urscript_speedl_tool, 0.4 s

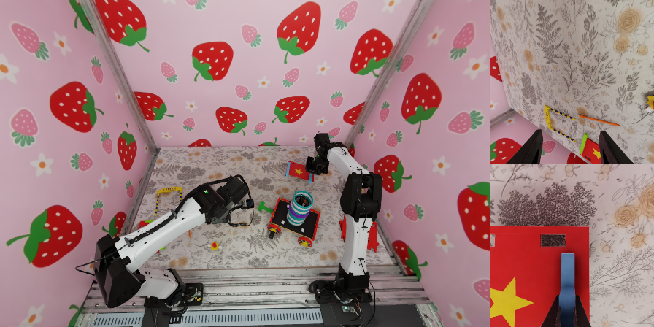R 347 776 642, 0 95 30, 95 9 -29, 12. L -84 664 378, -10 85 53, 12 53 -84, 51. Camera 863, 1 74 67, 100 -1 0

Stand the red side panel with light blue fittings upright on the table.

speedl(in_tool([-0.064, -0.066, -0.062, 0.07, -0.25, 0.20]), a=5) # right
rq_move(255) # right
speedl(in_tool([0.030, 0.000, -0.009, 0.10, -0.09, 0.31]), a=5) # left
rq_move(134) # left
